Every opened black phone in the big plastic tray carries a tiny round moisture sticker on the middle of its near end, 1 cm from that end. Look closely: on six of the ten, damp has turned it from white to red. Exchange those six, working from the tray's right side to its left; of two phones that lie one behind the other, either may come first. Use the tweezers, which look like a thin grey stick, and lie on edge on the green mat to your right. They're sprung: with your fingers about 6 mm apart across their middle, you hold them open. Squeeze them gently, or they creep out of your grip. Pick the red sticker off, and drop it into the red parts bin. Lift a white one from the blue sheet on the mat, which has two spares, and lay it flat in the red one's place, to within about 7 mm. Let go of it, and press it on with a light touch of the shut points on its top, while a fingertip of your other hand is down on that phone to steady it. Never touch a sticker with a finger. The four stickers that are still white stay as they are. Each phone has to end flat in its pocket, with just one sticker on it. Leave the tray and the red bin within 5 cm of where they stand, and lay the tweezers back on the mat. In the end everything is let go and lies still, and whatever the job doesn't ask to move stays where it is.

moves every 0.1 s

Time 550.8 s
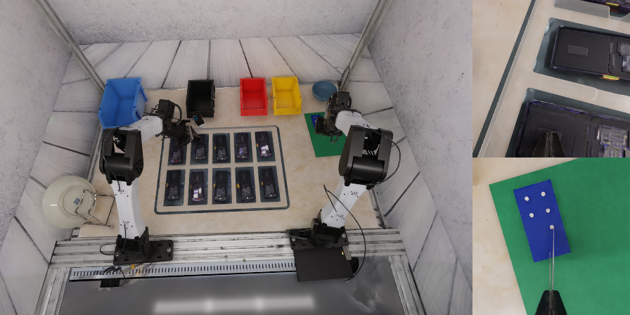C563 R588720393506592540598502481003 L457727390562577516528499404000

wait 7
R501494504502500500500
R501489507504500499500
R502481511506500499500
R502473515509500498500
R494460511508500498500
R483449506507500498500
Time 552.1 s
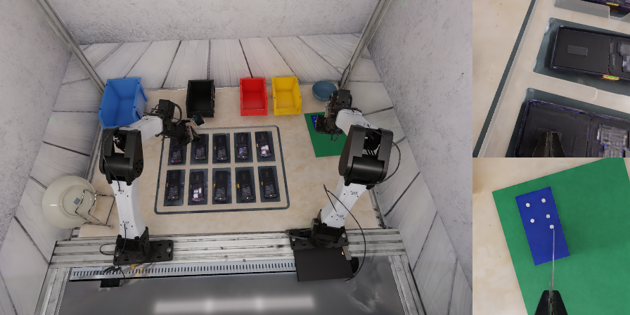C563 R588718394506591541598503480003 L457727390562577516528499404000

R470450498507496499500
R461454493507492499500
R458464488506489499500
R471478487503492499500
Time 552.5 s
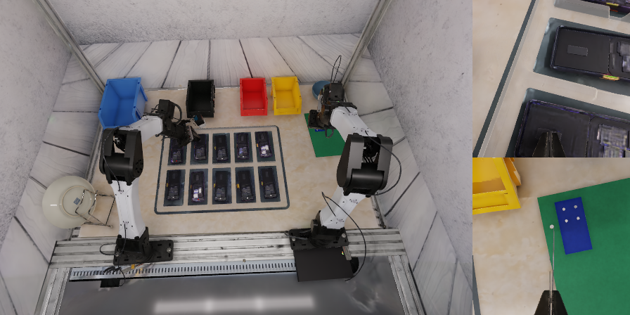C563 R576707393502589545599503489003 L457727390562577517528499404000

R470487485502491499500
R467489485502490499500
R458487483503488499500
R467483489505490499500
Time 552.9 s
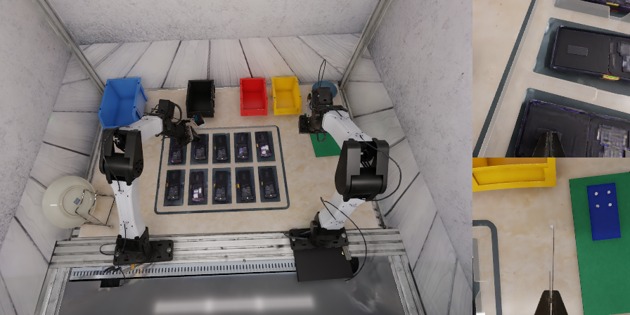C563 R565708387498591542600503499003 L457727390562577517528499404000

R468482489506490499500
R467484489505490499500
R461486486505488499500
R467486490505490500500
